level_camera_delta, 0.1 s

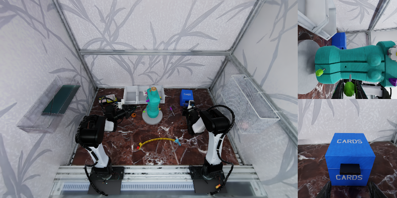R 327 805 590, 11 15 98, 99 0 -11, 51. L -96 727 514, 83 7 55, 10 -99 -2, 12. Camera 887, 1 77 63, 100 -1 0

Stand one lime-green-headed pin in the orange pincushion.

R500500500500500500501 L465521484482498525493
